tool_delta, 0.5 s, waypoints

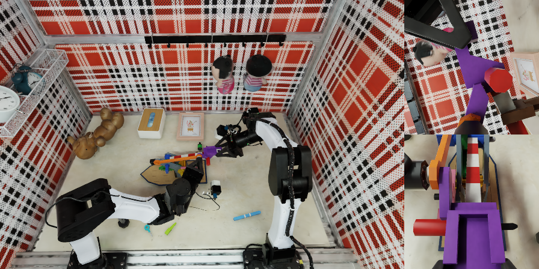R 62 708 506, -83 56 -5, -7 0 100, 40. L -19 699 439, 32 10 94, -27 96 -1, 24. Camera 879, 0 77 64, 100 1 0

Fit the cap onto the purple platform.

R500499500500501500460 L499500502500498499476
